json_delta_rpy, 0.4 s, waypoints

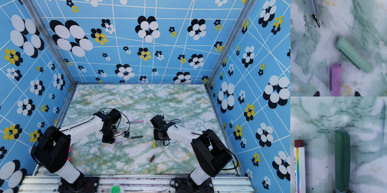R 275 -149 20, 32 0 -95, 1 -100 0, 10. L 235 161 45, -2 0 -100, -100 -1 2, 42. Camera -100 -45 895, 62 0 -78, 1 -100 0

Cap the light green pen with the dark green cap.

{"right": {"position": {"x": -1.3, "y": -1.2, "z": -0.4}, "rotation": {"roll": -0.3, "pitch": 0.3, "yaw": 0.0}, "grip": 0.00}, "left": {"position": {"x": 2.3, "y": 1.5, "z": -39.4}, "rotation": {"roll": 0.4, "pitch": -1.3, "yaw": -2.4}}}
